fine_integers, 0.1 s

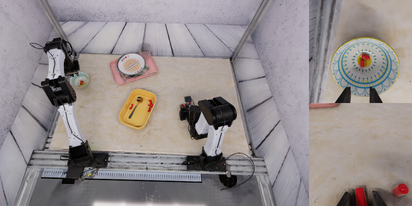R 338 -207 13, 85 24 -47, 27 -96 1, 26. L 484 461 109, 13 4 -99, 30 -95 0, 22. Camera -165 -37 951, 48 1 -87, 3 -100 1
33751,-20695,1283,-25567,-3594,-15379,2627,48422,46087,10894,-30778,-4691,-2094,2153

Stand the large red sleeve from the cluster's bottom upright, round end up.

33635,-20652,1191,-25534,-3707,-15232,512,48411,46102,10871,-30767,-4690,-2081,2178
